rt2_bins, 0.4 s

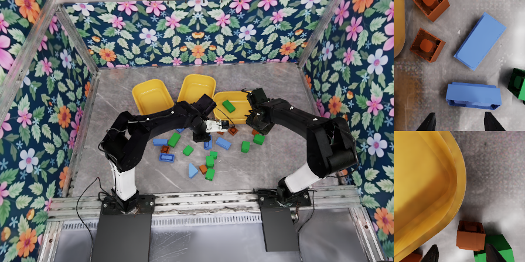R 306 -242 63, 29 -12 -95, -64 -76 -10, 45. L 270 -13 68, 10 -32 -94, -99 0 -11, 47. Camera -156 36 896, 48 -1 -88, -4 -100 -1

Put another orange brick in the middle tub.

0 128 128 128 127 128 129 131 128 128 127 129 128 128 124
